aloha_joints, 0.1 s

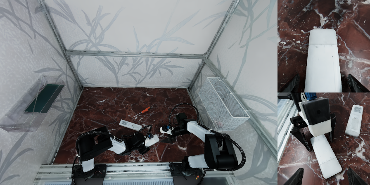R joints 2 81 37 -45 -55 -90, 189 -158 94, -4 81 -58, 100 4 -1, 70. L joints -66 104 35 28 -2 0, 168 -66 18, 33 -67 -67, -90 -44 0, 74. Camera -117 42 894, 66 -5 -75, -2 -100 5
[-1.148, 1.816, 0.605, 0.495, -0.038, -0.003, 0.80, 0.039, 1.413, 0.639, -0.793, -0.954, -1.564, 0.76]

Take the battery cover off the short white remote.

[-1.148, 1.816, 0.601, 0.502, -0.038, -0.005, 0.70, 0.039, 1.413, 0.639, -0.793, -0.954, -1.564, 0.75]
